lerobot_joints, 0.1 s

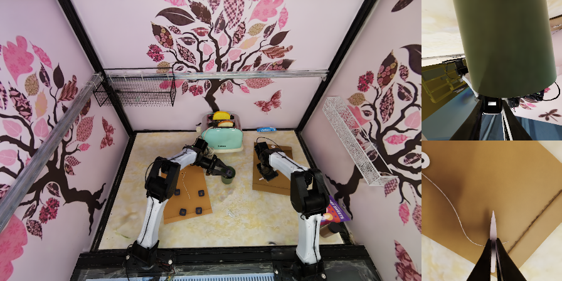R joints 16 125 93 -53 16 77, 429 -230 34, 16 -24 -96, -88 -48 -3, 9. L joints -18 133 98 -40 81 -91, 381 2 129, -28 -95 -17, 92 -31 23, 30. Camera -85 39 907, 65 5 -76, 8 -100 0
{"right_j1.pos": 15.9, "right_j2.pos": 125.4, "right_j3.pos": 93.2, "right_j4.pos": -52.7, "right_j5.pos": 15.7, "right_j6.pos": 76.6, "right_grip.pos": 10, "left_j1.pos": -18.1, "left_j2.pos": 133.4, "left_j3.pos": 97.5, "left_j4.pos": -40.3, "left_j5.pos": 80.9, "left_j6.pos": -90.9, "left_grip.pos": 32}

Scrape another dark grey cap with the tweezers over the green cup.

{"right_j1.pos": 16.7, "right_j2.pos": 124.8, "right_j3.pos": 91.2, "right_j4.pos": -48.6, "right_j5.pos": 23.4, "right_j6.pos": 75.9, "right_grip.pos": 0, "left_j1.pos": -18.4, "left_j2.pos": 135.1, "left_j3.pos": 98.2, "left_j4.pos": -44.8, "left_j5.pos": 82.4, "left_j6.pos": -90.7, "left_grip.pos": 21}
